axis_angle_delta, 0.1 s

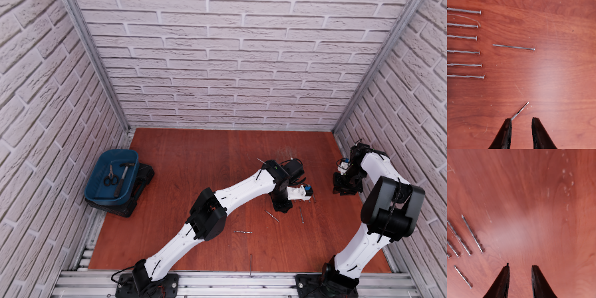R 327 -432 76, -1 1 -100, -27 -96 0, 22. L 252 -184 85, -10 -36 -93, -99 -6 13, 21. Camera -106 74 887, 63 -2 -78, 0 -100 3

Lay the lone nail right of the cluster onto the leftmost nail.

right position: 0.0 0.0 0.0; rotation: 0.84 0.13 0.53 0.1; gripper: 2.2
left position: 0.0 1.9 -1.9; rotation: 0.15 -0.17 -0.97 15.5; gripper: 2.2
